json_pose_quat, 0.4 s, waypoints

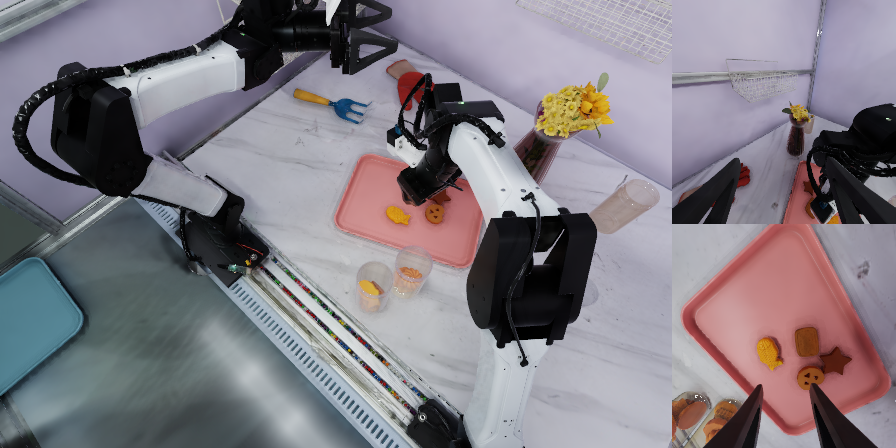R 309 47 87, 2 19 -98, 98 -21 -2, 48. L 360 202 344, 70 -72 -1, -72 -70 2, 83. Camera -89 -114 716, 33 33 -88, 68 -73 -2
{"right": {"position": [0.309, 0.047, 0.087], "rotation": [0.066, -0.775, -0.625, -0.069], "gripper": 0.048}, "left": {"position": [0.360, 0.202, 0.344], "rotation": [0.281, 0.658, -0.271, 0.644], "gripper": 0.083}}

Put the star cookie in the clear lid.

{"right": {"position": [0.357, 0.034, 0.082], "rotation": [0.052, -0.879, -0.464, -0.096], "gripper": 0.054}, "left": {"position": [0.360, 0.202, 0.345], "gripper": 0.084}}
